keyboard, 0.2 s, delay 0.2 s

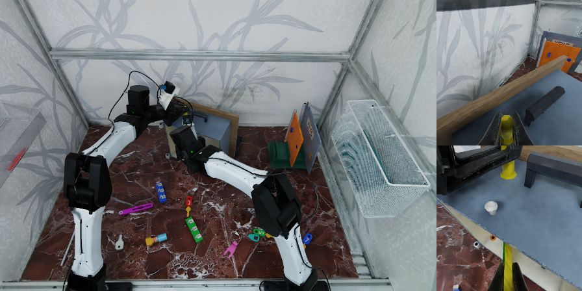R -94 702 618, -15 53 83, 98 0 18, 6. L -117 633 726, 81 26 52, 55 -2 -84, 12. Camera 902, 1 76 65, 100 -2 0

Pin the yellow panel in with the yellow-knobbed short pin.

R> x6 L> d1 z11
